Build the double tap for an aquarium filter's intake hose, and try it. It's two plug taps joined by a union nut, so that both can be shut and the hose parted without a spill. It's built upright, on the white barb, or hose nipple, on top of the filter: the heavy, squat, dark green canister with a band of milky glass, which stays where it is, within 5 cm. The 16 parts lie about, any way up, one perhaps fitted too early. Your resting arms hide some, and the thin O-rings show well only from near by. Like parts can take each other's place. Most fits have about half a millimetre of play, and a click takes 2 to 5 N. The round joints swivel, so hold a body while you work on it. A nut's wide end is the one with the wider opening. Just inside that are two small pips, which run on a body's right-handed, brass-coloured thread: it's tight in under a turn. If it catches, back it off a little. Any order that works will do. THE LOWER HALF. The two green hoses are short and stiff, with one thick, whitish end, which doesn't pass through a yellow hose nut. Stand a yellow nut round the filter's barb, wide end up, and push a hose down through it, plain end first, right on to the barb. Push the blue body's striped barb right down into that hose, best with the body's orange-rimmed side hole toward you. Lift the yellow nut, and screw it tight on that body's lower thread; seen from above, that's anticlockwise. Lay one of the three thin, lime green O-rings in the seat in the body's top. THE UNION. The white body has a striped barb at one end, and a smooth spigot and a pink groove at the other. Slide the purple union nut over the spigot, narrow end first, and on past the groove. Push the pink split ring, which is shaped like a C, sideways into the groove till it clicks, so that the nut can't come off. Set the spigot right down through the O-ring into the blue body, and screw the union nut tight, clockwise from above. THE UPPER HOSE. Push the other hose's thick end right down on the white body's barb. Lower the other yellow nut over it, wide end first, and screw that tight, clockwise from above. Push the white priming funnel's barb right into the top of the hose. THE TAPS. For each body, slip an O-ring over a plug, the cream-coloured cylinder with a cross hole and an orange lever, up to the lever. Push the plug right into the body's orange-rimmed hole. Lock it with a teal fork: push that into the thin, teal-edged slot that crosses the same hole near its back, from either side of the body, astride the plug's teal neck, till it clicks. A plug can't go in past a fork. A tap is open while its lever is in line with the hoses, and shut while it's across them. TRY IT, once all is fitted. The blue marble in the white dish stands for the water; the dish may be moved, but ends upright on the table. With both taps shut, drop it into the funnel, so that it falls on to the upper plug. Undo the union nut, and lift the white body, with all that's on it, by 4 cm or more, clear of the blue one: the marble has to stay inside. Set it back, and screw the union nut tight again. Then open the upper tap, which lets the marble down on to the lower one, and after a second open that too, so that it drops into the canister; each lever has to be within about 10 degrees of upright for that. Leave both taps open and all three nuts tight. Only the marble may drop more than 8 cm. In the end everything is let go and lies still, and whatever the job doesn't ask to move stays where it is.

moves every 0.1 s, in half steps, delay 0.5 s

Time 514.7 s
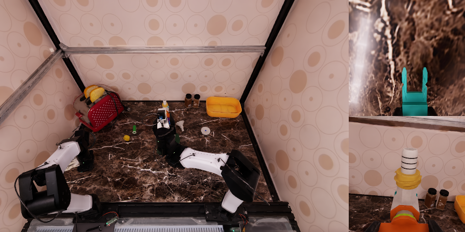C550 R489646375496501600600491504045 L389706333483598501473494596020

R486508478493438513490 L588448528537538466490
R488508479492438510490 L588446528537540466490
R489506477495438509490 L587442530539540467490
R491506476495438507490 L588438533541540468490
R492506474497440503490 L589436535543540468490
